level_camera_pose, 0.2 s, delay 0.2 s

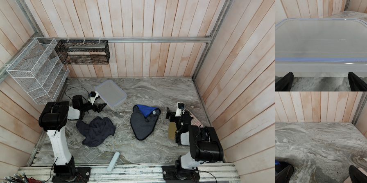R 254 797 489, -2 25 97, 100 2 1, 96. L -275 850 597, 71 29 65, 68 -2 -74, 96. Camera 890, 0 78 63, 100 0 0
R564699372498525597600502501096 L431713399571529565568498426096

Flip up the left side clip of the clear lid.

R561694374494529595600508503095 L428711397572528563568491427096
